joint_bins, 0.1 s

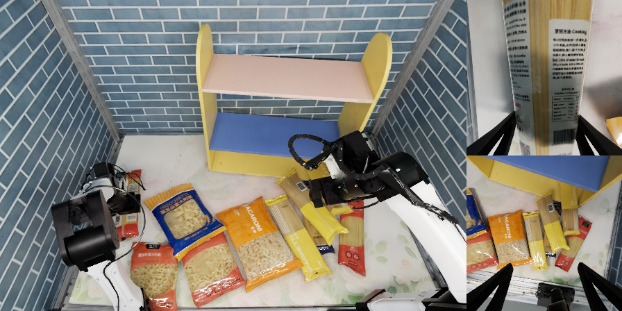R joints 27 78 94 -82 8 14, 259 -196 277, 41 7 -91, 18 -98 1, 92. L joints 22 109 69 -36 2 12, 359 444 16, 22 5 -97, 17 -99 -1, 79. Camera -114 59 882, 64 0 -77, -1 -100 -1

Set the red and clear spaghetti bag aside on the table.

128 128 128 128 128 128 255 128 128 128 128 128 128 190
